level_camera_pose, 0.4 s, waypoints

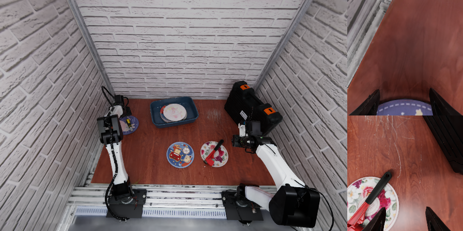R 391 751 405, 6 87 50, 99 -1 -10, 55. L -389 864 703, -21 85 48, 92 0 40, 70. Camera 886, 1 78 63, 100 -1 0
R598688351506587550599499490055 L403716426479585548592500540070

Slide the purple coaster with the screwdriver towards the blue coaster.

L403719427479583552592499539070
